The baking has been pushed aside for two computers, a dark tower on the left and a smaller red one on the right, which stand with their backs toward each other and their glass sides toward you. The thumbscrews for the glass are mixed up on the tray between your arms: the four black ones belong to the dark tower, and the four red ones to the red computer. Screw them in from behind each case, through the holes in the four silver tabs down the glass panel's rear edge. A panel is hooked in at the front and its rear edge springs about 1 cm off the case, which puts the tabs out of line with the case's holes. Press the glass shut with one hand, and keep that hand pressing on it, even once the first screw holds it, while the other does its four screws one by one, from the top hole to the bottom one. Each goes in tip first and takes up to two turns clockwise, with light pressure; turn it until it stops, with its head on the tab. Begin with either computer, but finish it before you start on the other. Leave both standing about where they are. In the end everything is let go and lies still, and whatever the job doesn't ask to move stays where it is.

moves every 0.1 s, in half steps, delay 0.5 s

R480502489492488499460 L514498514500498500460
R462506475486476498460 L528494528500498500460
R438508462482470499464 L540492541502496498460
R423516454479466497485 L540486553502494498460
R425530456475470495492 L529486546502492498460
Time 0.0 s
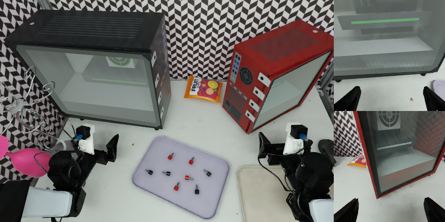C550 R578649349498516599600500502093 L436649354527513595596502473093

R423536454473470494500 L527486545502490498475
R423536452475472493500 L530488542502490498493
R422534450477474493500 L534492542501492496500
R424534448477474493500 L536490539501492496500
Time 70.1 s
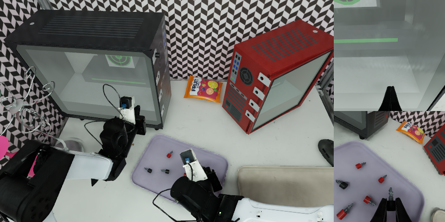C550 R513658328496549587591467523013 L464645378520512597598500479000

R459384564540450480500 L501498506
R459382564540450482500 L501498506
R460384562542452482500 L501498506
R460386562544452480500 L501498506
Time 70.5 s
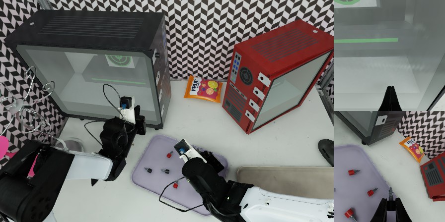C550 R514653337487546588577449538013 L464645378520512597598500479000

R460392562546452479500 L501498506
R460398560545452477500 L501498506
R460402558545454475500 L501498506
R460398558547454477500 L501498506
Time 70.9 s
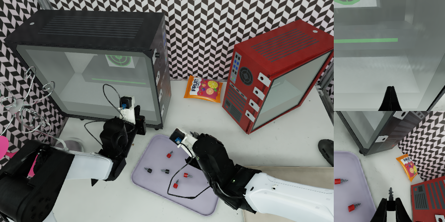C550 R512644348476539589561435545013 L464645378520512597598500479000

R459396556550454479500 L501498506
R461398554552456479500 L501498506
R459400552552456479500 L501498506
R456400549553458478500 L501498506
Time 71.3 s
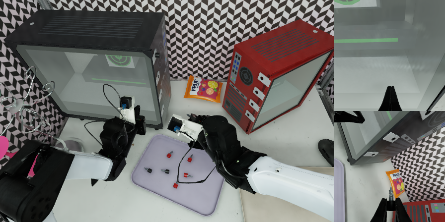C550 R510634358465531588543421545013 L464645378520512597598500479000

R462414530544466486500 L501498506
R458424520543470488500 L501498506
R456432514541472490500 L501498506
R454434519539474490500 L501498506
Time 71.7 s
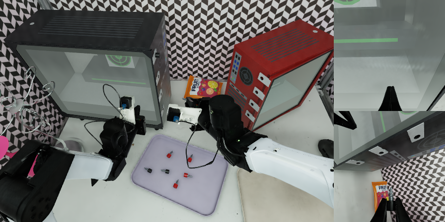C550 R508626369453523585524411538013 L464645378520512597598500479000

R463436513536478495500 L501498506
R469440506538480495500 L501498506
R472444502538480497500 L501498506
R470448500538480497500 L501498506
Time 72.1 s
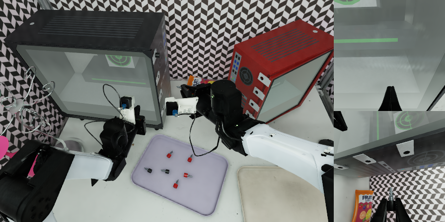C550 R504620376444517581510404527013 L464645378520512597598500479000

R472448500538480497500 L501498506
R478444499534484499500 L501498506
R480442499529488502500 L501498504
R480442499525492505500 L500498502
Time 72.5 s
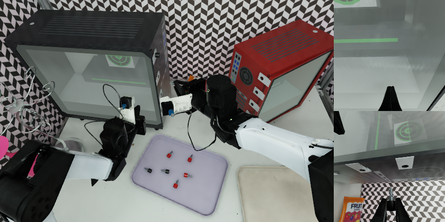C550 R499618378438513577502402518013 L464645378520512597598500479000

R478444499521494507500
R482450499519494507500
R486454498517494506500
R487454494517494506500
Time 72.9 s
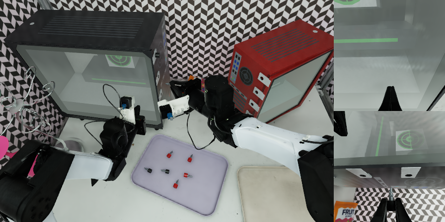C550 R496619379433510574497401511013 L464645378520512597598500479000

R487452494517494506500
R487454494517494506500
R487454494517494506500
R489458493515494506500
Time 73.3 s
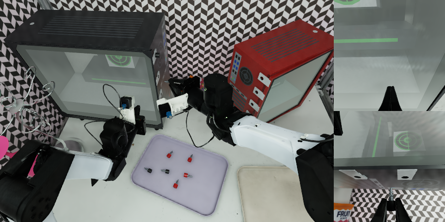C550 R495617380433508574497400508013 L464645378520512597598500479000

R491468493511496505500
R493480493506496503500
R495490495
R500494498
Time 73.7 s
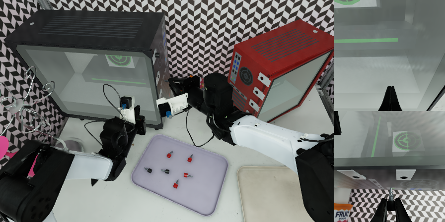C550 R495616380433507574497400507013 L464645378520512597598500479000

hold
hold
hold
R500498500
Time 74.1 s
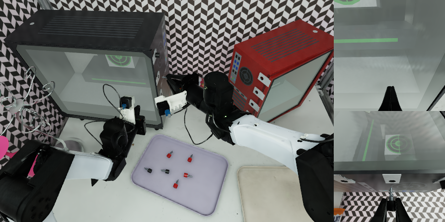C550 R493612380431502573499400501013 L464645378520512597598500479000

R496498501
R494498503
R492500501
R492506501
R494512503
R494514503
R497516505
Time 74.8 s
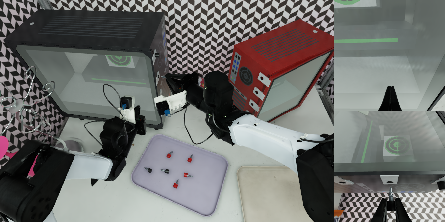C550 R493611379431501572499400500013 L464645378520512597598500479000

R497518505
R497520505
R497520505
R496520503
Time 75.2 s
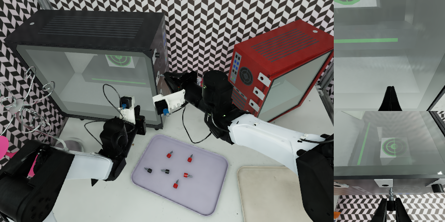C550 R492610379430499572500400499013 L464645378520512597598500479000

R498518502
R500512502
R502508502
R502504502
R502504502
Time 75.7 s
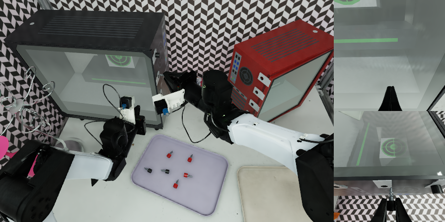C550 R491610379430499571500400499013 L464645378520512597598500479000

R502504502
hold
hold
R500502500
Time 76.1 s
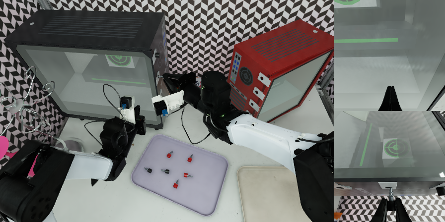C550 R491611379430501571499400500013 L464645378520512597598500479000

R498502500
hold
hold
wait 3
R496498501 L501500504
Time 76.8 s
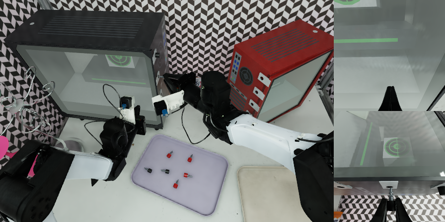C550 R491612379431501572499400501013 L464645378520512597598500479000

R496498501 L501500506
R494498501 L501498506
R494496503 L501498506
R496496503 L501500506
R496496503 L501500506
R496496501 L501498504
R494496501 L500498500
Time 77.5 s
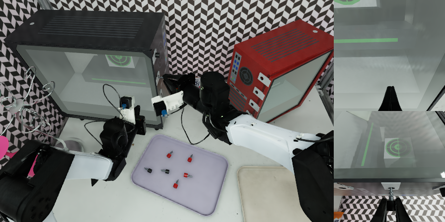C550 R491612379430502572499400501013 L464645378520512597598500479000

R496496501
R496498501
R496498499
R498498498
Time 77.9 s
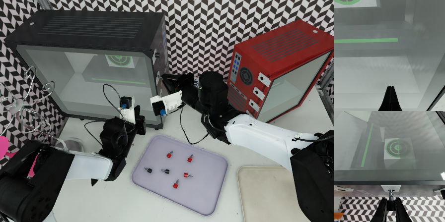C550 R490612380431501572499400501013 L464645378520512597598500479000

R498498498
R498498498
R498498498
hold
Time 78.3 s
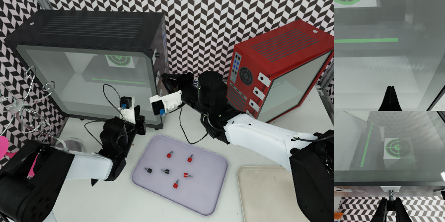C550 R490612380431501572499400501013 L464645378520512597598500479000

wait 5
R494498499
R488498500
R484498500
R482498501
R488498500
R494498499
R495498497
R495498497
R495498497
R495498497
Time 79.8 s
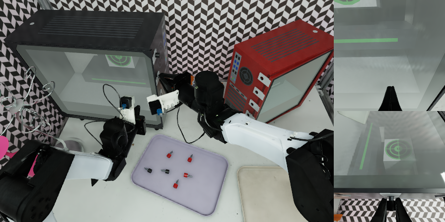C550 R488612381431501573499400501013 L464645378520512597598500479000

R495498497
R495498497
R495498497
R496498499
R496498499
R496498499
R496498499
R498498498 L501500504
R502498498 L501498506
R502498498500500500516 L501498506
R500498498500500500516 L501498506
R500496498502500500511 L501498506
R500492498 L501498506
R500492498 L501498506
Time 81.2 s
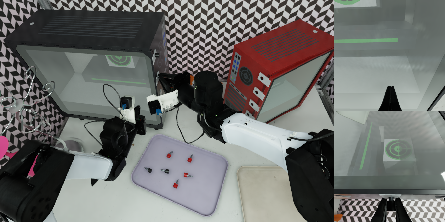C550 R488612381432502573499400501013 L464645378520512597598500479000

R500492498 L501500506
R510492497504498501528 L501500506
R518492496502498502528 L501498506
R520496497502500502515 L501498506
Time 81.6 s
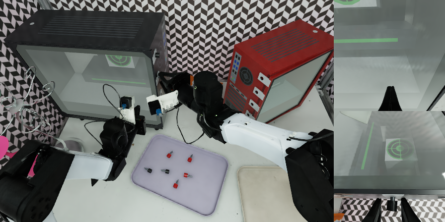C550 R488613381432503573498400502028 L464645378520512597598500479000

R529500502510488497500 L501498506
R533500501517474492500 L501498506
R531500502524462486500 L501498506
R529508506526458484500 L501498506
R521514509528456482500 L501498506
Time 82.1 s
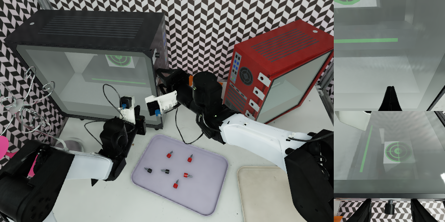C550 R486612380431501572499400501056 L464645378520512597598500479000

R513518506528454482500 L501498506
R510518503530454482500 L501498506
R512518502530454482500 L501498506
R515520504528454482500 L501498506
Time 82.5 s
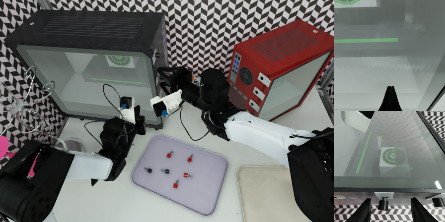C550 R488609379422497562498400493056 L464645378520512597598500479000

R517524506525456480500 L501498506
R519532505527470480482 L501498504
R519534503529484480482 L500498500
R521536503520494485490
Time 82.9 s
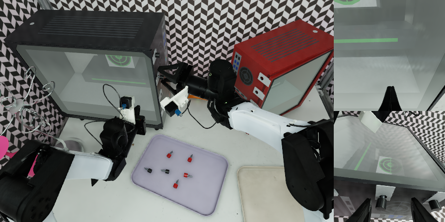C550 R488609380409494541496403476056 L464645378520512597598500479000

R521522509511500490500
R522520513503502494500
R522520513497502494500
R522518513495502495500
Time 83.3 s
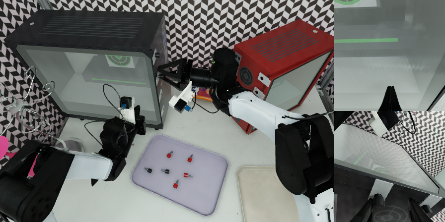C550 R487608380402494521496409458044 L464645378520512597598500479000

R522518515495502495500
R518516512495502497500
R516516512495504497500
R512514510496504499500
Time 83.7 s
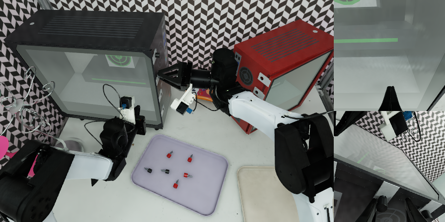C550 R487609379402496518494414450039 L464645378520512597598500479000

R505512505
R500510502
R498510502
R498510500
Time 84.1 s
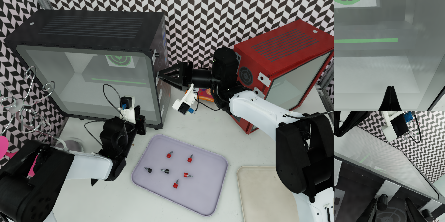C550 R489610379402497517494414450039 L464645378520512597598500479000

R498508500
R500506500
R500504500
R500504500
hold
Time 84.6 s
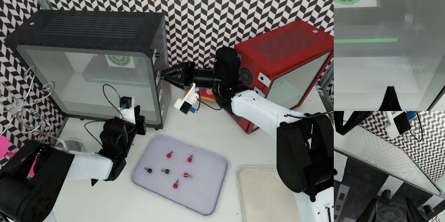C550 R490611380402498518493413451039 L464645378520512597598500479000

hold
hold
hold
R498500500484500502500 L501500504
R496500501469500506500 L501500506
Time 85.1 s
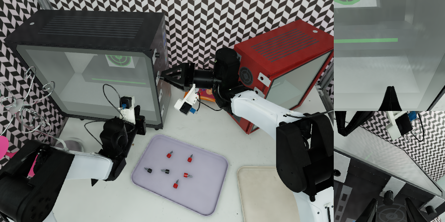C550 R490611380402498518493413451039 L464645378520512597598500479000

R494500501471500506494 L501498506
R494498503480500505494 L503498506
R497498505490502501491 L501498506
R495494505496502501493 L501500506
R496492503500502500490 L501500506
R494490503500502500493 L503498506
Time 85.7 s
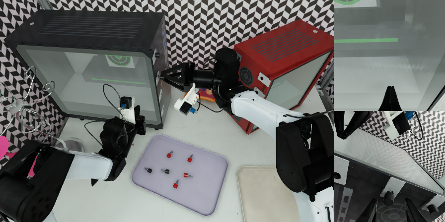C550 R490612380402498518494409458038 L464645378520512597598500479000

R494490503500502502485 L501500504
R493490505500502502488 L501500506
R493490505500502500495 L501498506
R491490505 L503500504
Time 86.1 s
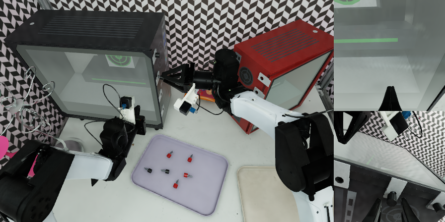C550 R490613381402499518495407464026 L464645378520512597598500479000

R491490505518502497500 L501500506
R489490506533502493500 L501500506
R489490506532502496504 L501498506
R487492506524502497500 L503498506
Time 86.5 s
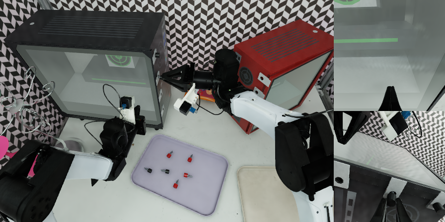C550 R490613381402498518495407465014 L464645378520512597598500479000

R487492506471502506500 L503500506
R487490506422502517500 L501500506
R487492506380500525500 L503498506
R487490506359500528500 L501498506
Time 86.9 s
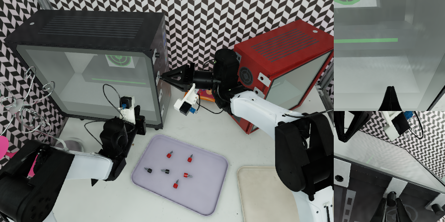C550 R489613381402499518494409459014 L464645378520512597598500479000

R489490506347500530500 L501500504
R489490506341500531500 L503500504
R489490506339500531500 L501498506
R491490507337500531500 L501500506
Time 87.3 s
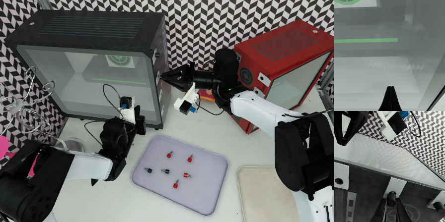C550 R489613381402499518497403474014 L464645378520512597598500479000

R491490507337502531500 L503498506
R493490507335502531500 L503498504
R493490509335502531500 L501498506
R493490509335502531500 L501498506
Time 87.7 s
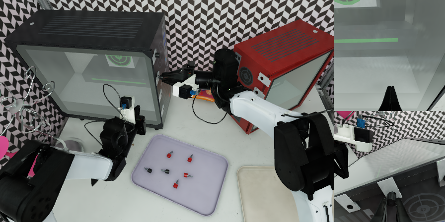C550 R489612380402498518509411544014 L464645378520512597598500479000

R493492509335502531500 L503500506
R493492509335502531500 L501498506
R493492511335502531500 L501500506
R493494511335502531500 L501500506
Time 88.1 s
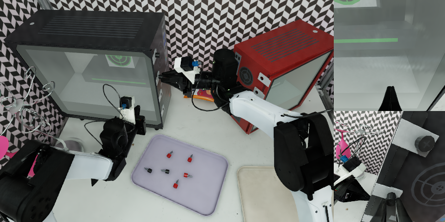C550 R489612380402499518517470594014 L464645378520512597598500479000

R493494511335502531500 L503498506
R495494511335502531500 L501498504
R495496511334502529500 L501500506
R495496511334502529500 L501500506
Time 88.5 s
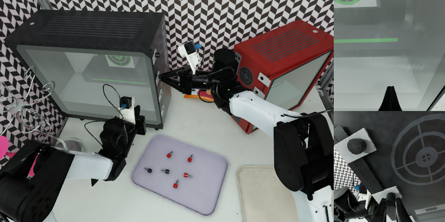C550 R489612380402499518515548587014 L464645378520512597598500479000

R495496511370502524500 L503500504
R493498509400504518500 L503500506
R495498511437504511523 L501500504
R497498508462504505523 L501498506
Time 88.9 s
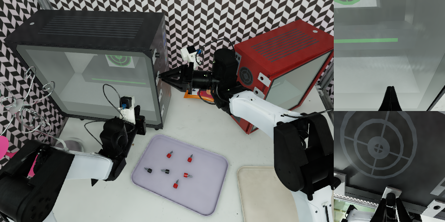C550 R489612381402499517504597526014 L464645378520512597598500479000

R497496508529506494526 L501498506
R499488504587506484513 L503498506
R499484504634506477507 L503498504
R500484502658506472500 L501498504
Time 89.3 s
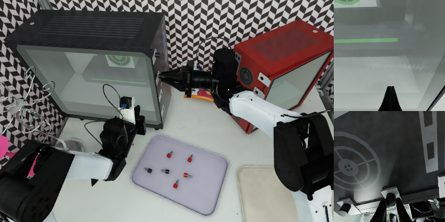C550 R489612381402499517493594466018 L464645378520512597598500479000

R500484502669506470500 L501498506
R500484502675506467500 L503498506
R500484502677506467500 L503498506
R502484502679506467500 L501500504
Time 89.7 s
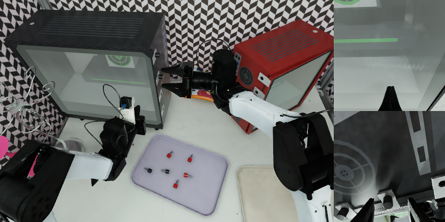C550 R489614381402501518496596474048 L464645378520512597598500479000

R502484502679506467500 L501498506
R502484502677506467500 L503500506
R502484502677506467500 L503498506
R504484501677506467500 L501498506
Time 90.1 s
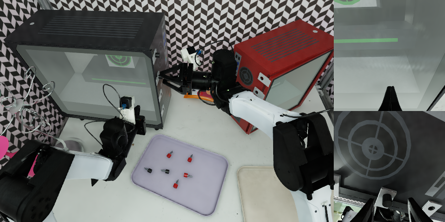C550 R489614381402500519509588546048 L464645378520512597598500479000

R504484501679506467500 L501500504
R504484499679506467500 L503498506
R504482499677504467500 L503500506
R504480499677504467500 L501498506
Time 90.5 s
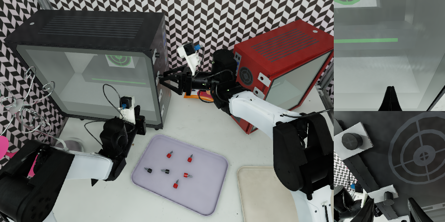C550 R489613381402500519519526595048 L464645378520512597598500479000

R504480499677504469500 L501500506
R504480497677504467500 L501500504
R504480497677504467490 L500498502
R504480497677504467490 L500500500
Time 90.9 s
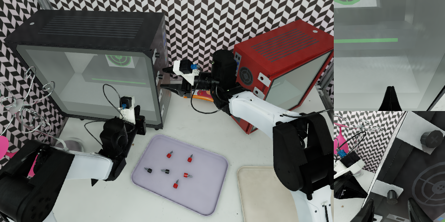C550 R489614381402499519516446582048 L464645378520512597598500479000

R504480497630504478495 L500500500
R504480497583502486500
R504478497546502494500
R504478497528502498500
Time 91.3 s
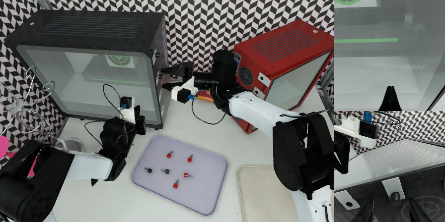C550 R488614381402499518504401516046 L464645378520512597598500479000

R504478497518502499500
R504478497514502500500
R504478497510502501500
R502478498508502501500
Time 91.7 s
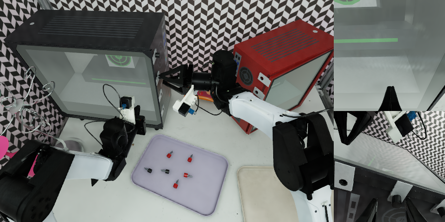C550 R489615381402499518493408461039 L464645378520512597598500479000

R502478498
R502478498
R502480498
R502480498
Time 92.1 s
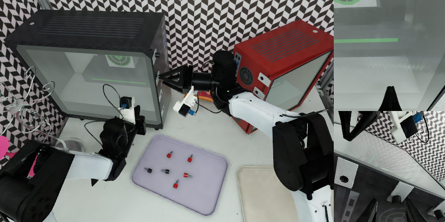C550 R489615381402499518492411454039 L464645378520512597598500479000

R502486498
R500492500
R500498500
hold
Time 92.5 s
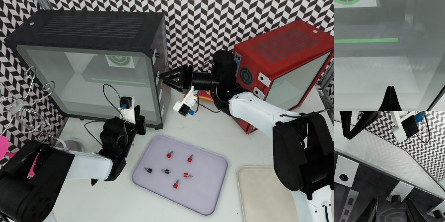C550 R489614381402499518492412452039 L464645378520512597598500479000

hold
R496502503 L500500502
R494500503 L501500506
R492500503498500500494 L501500506
